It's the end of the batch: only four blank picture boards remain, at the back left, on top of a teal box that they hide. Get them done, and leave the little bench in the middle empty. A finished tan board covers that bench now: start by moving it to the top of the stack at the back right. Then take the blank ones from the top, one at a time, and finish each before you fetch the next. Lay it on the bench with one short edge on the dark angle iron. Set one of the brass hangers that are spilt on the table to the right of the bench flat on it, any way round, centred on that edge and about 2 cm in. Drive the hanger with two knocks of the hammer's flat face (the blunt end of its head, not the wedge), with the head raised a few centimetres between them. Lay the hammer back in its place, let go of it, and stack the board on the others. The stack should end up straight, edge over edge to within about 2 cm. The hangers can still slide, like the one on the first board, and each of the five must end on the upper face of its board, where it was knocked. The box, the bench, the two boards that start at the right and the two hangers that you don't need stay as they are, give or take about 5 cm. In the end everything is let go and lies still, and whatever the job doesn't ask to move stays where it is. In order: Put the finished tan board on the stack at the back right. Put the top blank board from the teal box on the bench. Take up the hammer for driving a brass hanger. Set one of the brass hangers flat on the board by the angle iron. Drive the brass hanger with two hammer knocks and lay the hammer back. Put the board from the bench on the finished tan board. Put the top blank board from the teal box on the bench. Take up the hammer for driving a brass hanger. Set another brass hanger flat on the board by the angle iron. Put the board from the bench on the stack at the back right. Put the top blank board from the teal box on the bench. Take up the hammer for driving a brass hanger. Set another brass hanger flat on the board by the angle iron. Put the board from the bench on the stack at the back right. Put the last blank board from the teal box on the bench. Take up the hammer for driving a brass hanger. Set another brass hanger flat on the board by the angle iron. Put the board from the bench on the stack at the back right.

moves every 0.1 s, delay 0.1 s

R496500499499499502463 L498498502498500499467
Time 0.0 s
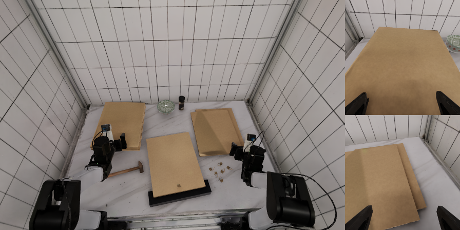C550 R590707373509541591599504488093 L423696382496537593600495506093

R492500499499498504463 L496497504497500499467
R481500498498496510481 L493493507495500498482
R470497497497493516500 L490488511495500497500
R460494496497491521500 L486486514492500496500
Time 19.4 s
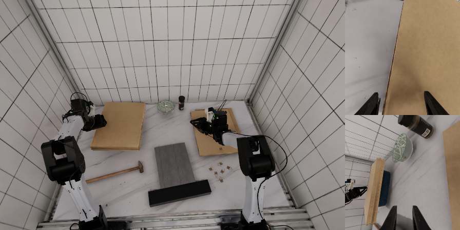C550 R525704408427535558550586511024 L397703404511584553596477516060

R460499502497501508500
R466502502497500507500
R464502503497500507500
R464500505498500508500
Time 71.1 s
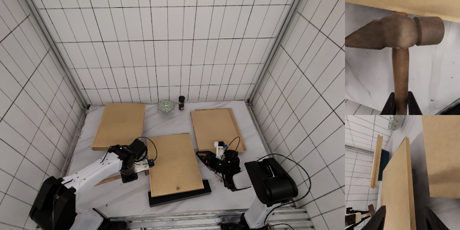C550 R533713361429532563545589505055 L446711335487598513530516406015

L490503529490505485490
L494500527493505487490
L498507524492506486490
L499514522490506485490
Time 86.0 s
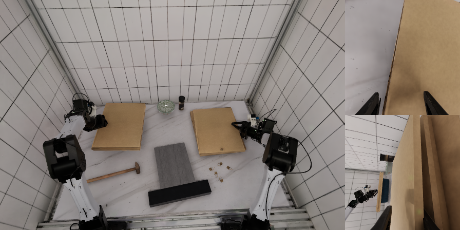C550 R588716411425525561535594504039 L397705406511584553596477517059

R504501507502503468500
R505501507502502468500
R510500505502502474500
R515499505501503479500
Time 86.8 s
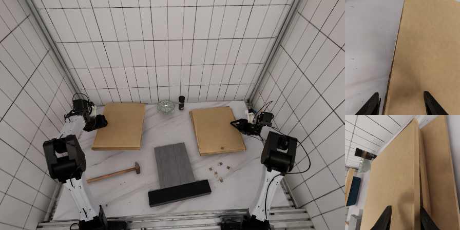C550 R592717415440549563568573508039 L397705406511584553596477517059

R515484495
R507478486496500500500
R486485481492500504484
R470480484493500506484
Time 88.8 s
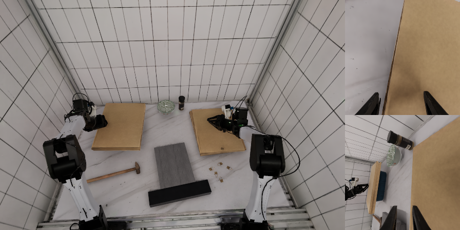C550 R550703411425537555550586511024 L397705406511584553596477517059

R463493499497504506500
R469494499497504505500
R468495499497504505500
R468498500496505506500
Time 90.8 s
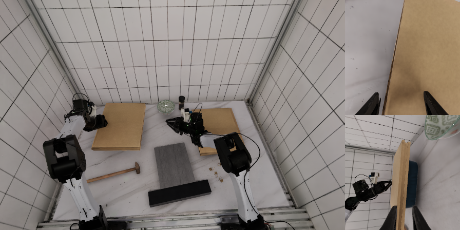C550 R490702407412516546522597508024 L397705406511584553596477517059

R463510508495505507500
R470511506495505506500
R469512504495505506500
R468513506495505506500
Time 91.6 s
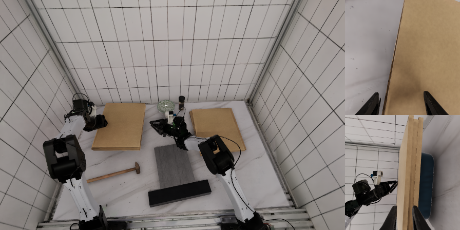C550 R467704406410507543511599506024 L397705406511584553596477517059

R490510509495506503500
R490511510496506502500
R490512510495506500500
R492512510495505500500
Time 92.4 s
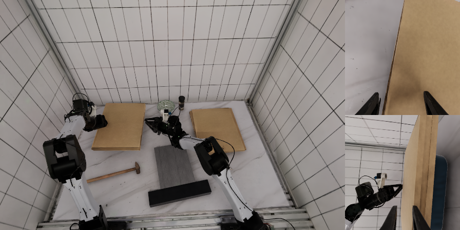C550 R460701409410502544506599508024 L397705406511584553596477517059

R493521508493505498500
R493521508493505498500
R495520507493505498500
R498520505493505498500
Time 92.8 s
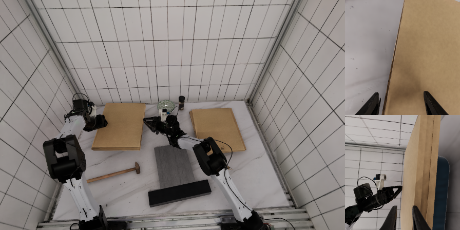C550 R457702411410502544506599508024 L397705406511584553596477517059

R500521504492505497500
R500520504493505497500
R500520504493505498500
R500518504493505498500
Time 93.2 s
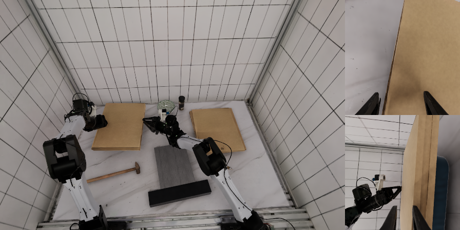C550 R457703411410503544507600507024 L397705406511584553596477517059

R500516503494504498500
R500513502496503499500
R501507502
R501502501
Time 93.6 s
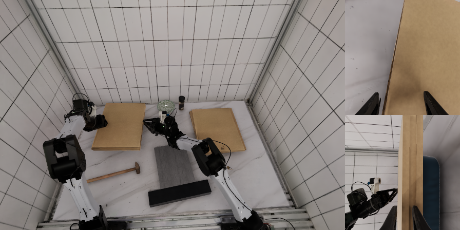C550 R457707411412507547509600502024 L397705406511584553596477517059

hold
R500497500
R500497499
R500497500
R500497500
R500497500
R500497499
R500497500
R500497500
R499496500
R498495500
R498495500
R498495500
R499496500
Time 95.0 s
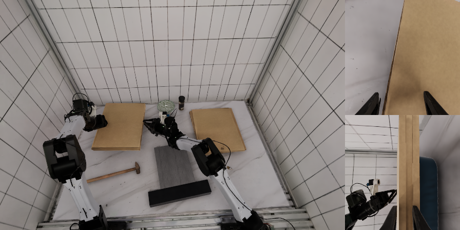C550 R457707412412507548509600501024 L397705406511584553596477517059

R499496499
R499497499 L500500501
R499497499 L501500501
R499497499 L503500501
R499497499 L505500501500501500500
R499497500 L506500502
R500497500 L508500502500502500500
R500497500 L510500502
R500498500 L510500502
R500498500 L511500502500502500500
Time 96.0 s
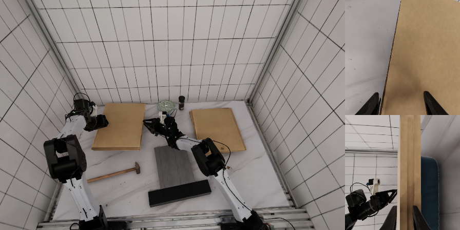C550 R457707412412507548508600501024 L399705406511584552596477516059

L511500502500503500500
L514500502500503500500
L518500503500504500500
R500498500 L523500503500505500500
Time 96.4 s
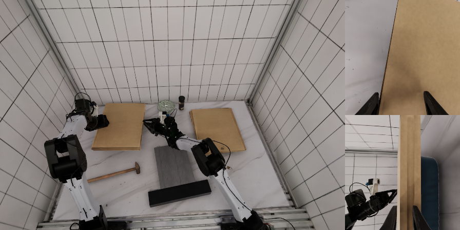C550 R457707412412507548508600501024 L399705406511585552596478516059

L526500503500506499500
L525500503500506498500
L524500503500506498500
L523500502500506498500
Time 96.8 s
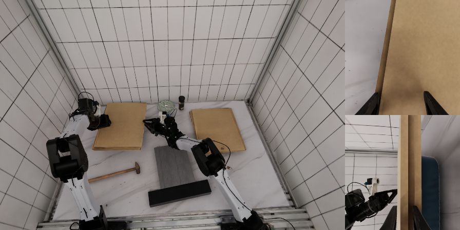C550 R457707412412507548508600501024 L402705407511585552597480513060

L523500502500506498500
L524500502500506497500
L525500502500506497500
L522500501500506497500
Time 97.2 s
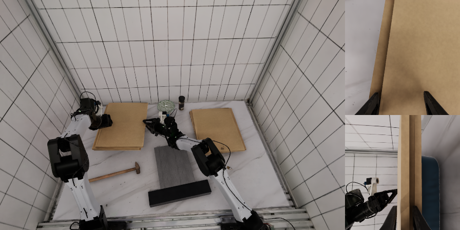C550 R457707412412507548508600501024 L404705407511585552597480512060

L520500501500505497500
L518500501500505497500
L517500500500504497500
L517500500500504497500
L517500500500504497500
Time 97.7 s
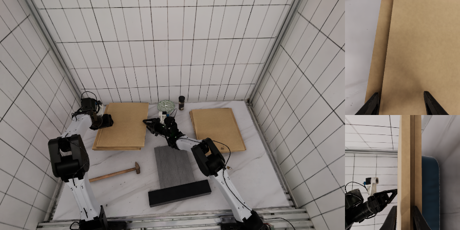C550 R457707412412507548508600501024 L405705407511585552597480511060

L516500500500504497500
L512500500500503497500
L506500500
hold
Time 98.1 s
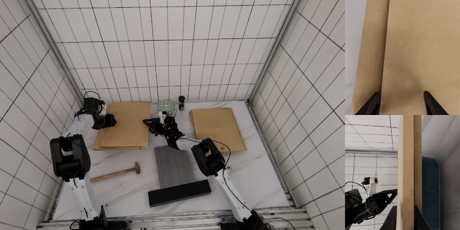C550 R457707412412507548508600501024 L410705408515584552597478508060

hold
hold
hold
hold
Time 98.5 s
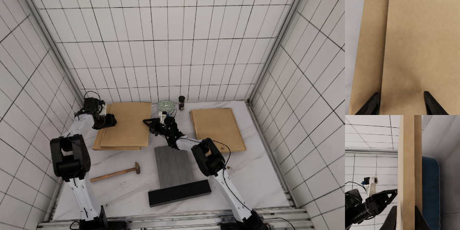C550 R457707412412507548508600501024 L410705408515584552597478507060

L498500499
L498500499
L498500499
L498500499
L498500499
R500499500500500500476 L493491496
R500499500500500500476 L487482493
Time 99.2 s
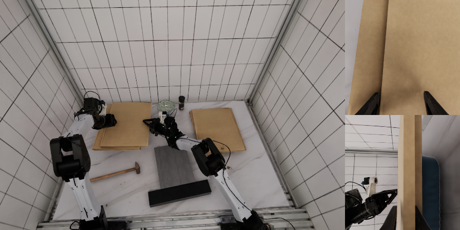C550 R457707412412506548508600501012 L410705408516584551597477507060

R500500500500500499488 L478478483499501502474
R500506500500499497490 L471472476500502503474
R500506500500499497490 L468470472501504504485
R500505500500500497490 L469473468502505505500
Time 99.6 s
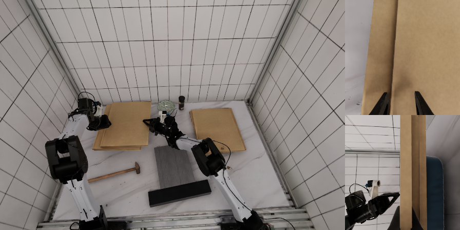C550 R457705412412505548506600501011 L405702403519585549596475507035

R501506500 L466484465500505506500
R501506500 L463492462498505506500
R500506500 L469495471498504506500
R501493500502500500490 L471494470498505506500
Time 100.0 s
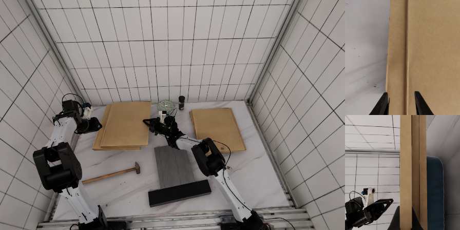C550 R457705412412505548507600501011 L397696393520584550597475504035

R501480500505499503490 L472492467498507506500
R501469499507499505490 L469491463498507507500
R503455498509499508490 L470492462498508507500
R505441497511499510490 L477495464497510508500
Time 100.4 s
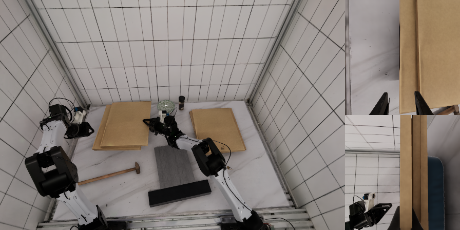C550 R457705412412506548507600501011 L389694384521585548597476500035

R507428496512499513490 L483497466496512507500
R511419493513499514490 L492501466495515508500
R510423494512499515490 L494502474496512507500
R507425495512498516490 L496501482497508506500
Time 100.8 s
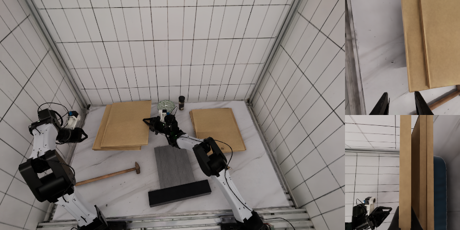C550 R458702410412508547510599502010 L386693374524587543597479489035

R504427497512498517490 L495500490498504505500
R503427497512498517490 L493500493499502505500
R503427497512498517490 L493499493499501504500
R503427497512498517490 L493499494499500504500
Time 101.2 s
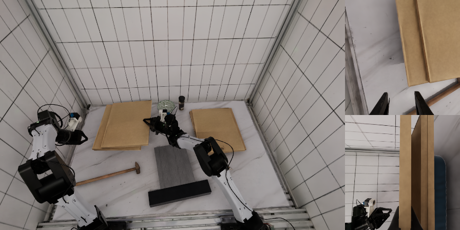C550 R458702410412508547510599502010 L386693373524588542597480485035

R507415493513498519490 L495501485497505505500
R507417494514498520490 L496502486497505505500
R507422496514499519490 L497503489497504504500
R506430500515500518490 L497503494498502503500
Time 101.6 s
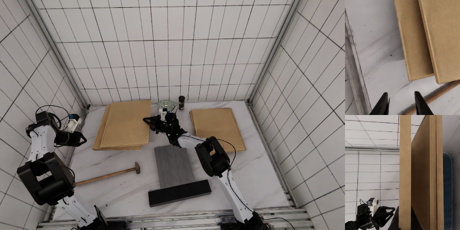C550 R458695408411506545508600501010 L386692370524589540597483481035

R515443495512500516490 L507507491496508504500
R525452489509499514490 L517512485494515506500
R535458483508498512490 L525514482492519507500
R538457482510497512490 L530514483492521508500
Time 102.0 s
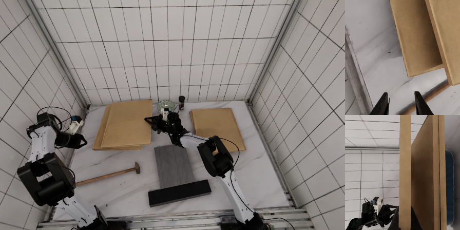C550 R463696406411509544509600498010 L388694368524590536595485474035

R534453484512497513490 L527512487493519507500
R533452483514496513490 L523512487494517507500
R532458480513495512490 L521512487494516507500
R532464476512494510490 L521513486494516507500
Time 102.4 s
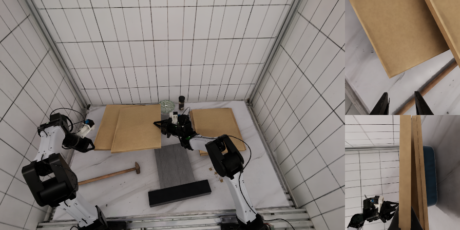C550 R475698400410513543511599493010 L397698364526593526589487457035

R522463483513495511490 L516509490495513506500
R522467483513495510490 L515509490495513506500
R525472481512495509490 L517510490495513506500
R531476476511494507490 L522512487494515506500
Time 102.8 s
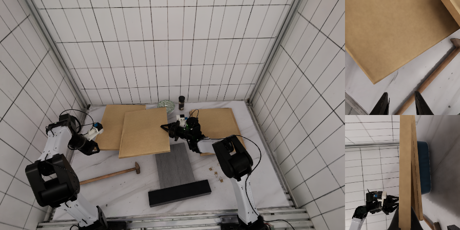C550 R486698393409513539510599492010 L404701361525595518582490443035

R524474483511495507490 L517509490495512505500
R524477484510495507490 L515509490495512505500
R525481482509494506490 L515509489494513506500
R531485476508493505490 L521512486493515507500
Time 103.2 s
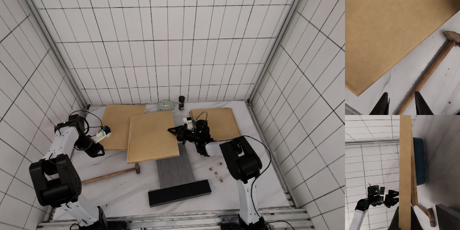C550 R494698389408513537511599492010 L409703359524596512575490435035

R523484481508494505490 L517509488494512506500
R523487481508494505490 L516510487494512506500
R524489478508494504490 L516510488494513506500
R528491473507493504490 L520511486494516507500
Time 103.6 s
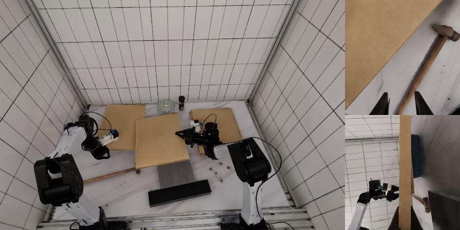C550 R505698382407513534511599492010 L417706357520598504565490424035

R528493468507493502490 L525513484493518507500
R526497467507493501490 L525514483492519507500
R520498470507494501490 L521513485493516507500
R514501472506494500490 L518512486493515507500
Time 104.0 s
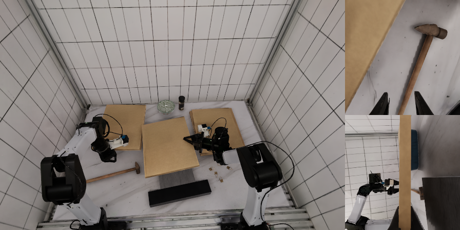C550 R514697374406513532512599494010 L425709354517599498551489415035

R509503475505495500490 L514513486492513507500
R507504477504495499490 L512513487492512507500
R506504480503496500490 L510514487492510506500
R505504483503496500490 L508515488492508506500
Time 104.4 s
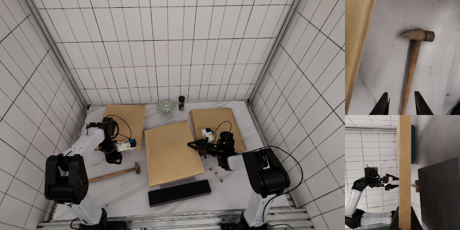C550 R519698367406515530515599498010 L431710352512599494539490408035

R503503488502497501490 L504514489492506505500
R502503489501497501490 L503513490493505505500
R502503490501497501490 L503512490493505505500
R503503489501497501490 L504512489492505505500
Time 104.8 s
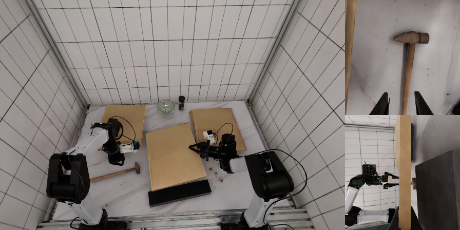C550 R520699363406517530518598500010 L434711351509599492533489406035

R503504490 L505512490492506505500
R503504490 L505513489492506505500
R501503492500497502490 L502511491493504504500
R500502494500497502490 L500509492494503504500
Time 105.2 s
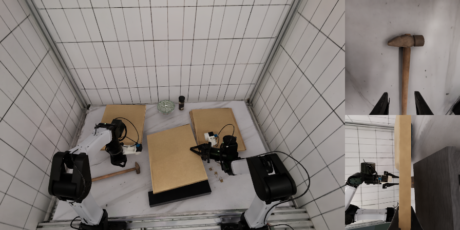C550 R522700361407519531520598500010 L436712350508599489528488405035

R499500495500497503490 L498509493494501504500
R499500496500497503490 L498509493494501504500
R499501496499497503490 L498509493494501503500
R499501497500497503490 L498509493494501503500
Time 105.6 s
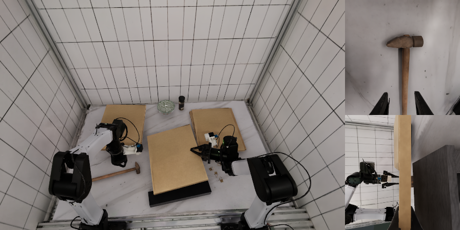C550 R522700361407519531520598501010 L436712349507599489528487405035

R499500497500497503490 L498507494495501503500
R498500497500497503490 L499503496497501502500
R498500498500498503490 L499501497
R498502500 L500500499
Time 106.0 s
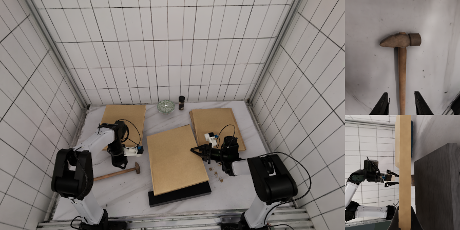C550 R522699360406517529518598502010 L436714348505599484527484405035

R499504500
R500503501
hold
hold
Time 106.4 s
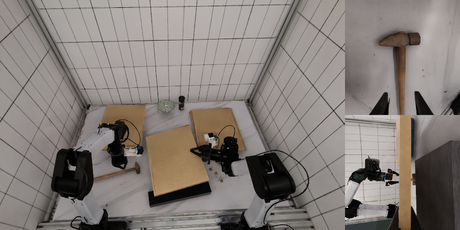C550 R521700360405515528516599502010 L436714348504599484527483405035

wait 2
R500503501
R500504501
R499508502
R498511502
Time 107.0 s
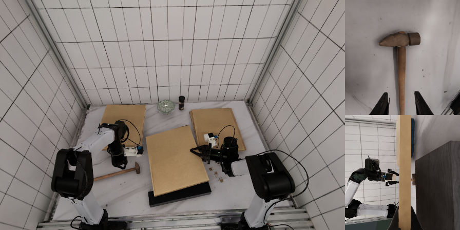C550 R521701360405515528516599501010 L436714348504599484527483405035

R498514502500502500490
R498516502
R499516503501503501490
R499515504502503501490
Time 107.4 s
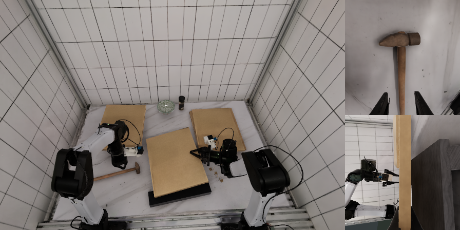C550 R521706360405516528516599499010 L436714348504599484527483405035

R498514504503502501490
R498513504503502500490
R498509504503502500490
R499507503503502500490
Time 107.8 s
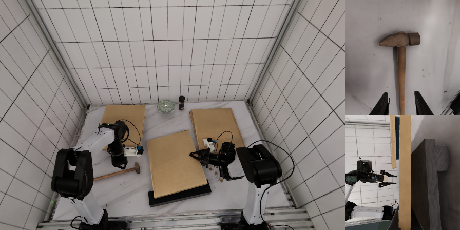C550 R521711360405515529515599499010 L436714348504599484527483405035

R499505503501502500506
R499504502
R499503502
R499503502
